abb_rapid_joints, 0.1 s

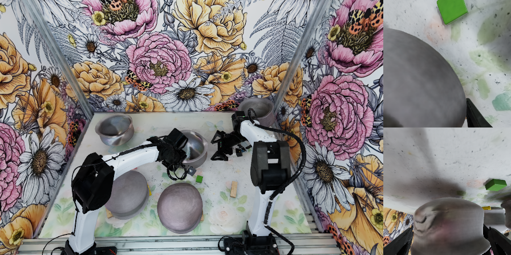R joints -1 113 87 -58 -39 99, 391 -205 110, 9 63 -77, -99 14 0, 93. L joints -44 121 94 -40 1 90, 356 -43 70, 27 -28 -92, -67 63 -39, 43. Camera -121 -67 862, 66 -4 -75, -6 -100 0
T_ROB_R: MoveAbsJ [-1.1,113.3,87.1,-58.3,-39.1,98.9], vmax, fine, tool0;
T_ROB_R: g_MoveTo 93.4;
T_ROB_L: MoveAbsJ [-43.6,121.4,94.3,-39.9,1.3,89.7], vmax, fine, tool0;
T_ROB_L: g_MoveTo 42.9;

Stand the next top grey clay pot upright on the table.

T_ROB_L: MoveAbsJ [-44.0,123.7,93.1,-41.2,0.2,89.7], vmax, fine, tool0;
T_ROB_L: g_MoveTo 39.1;
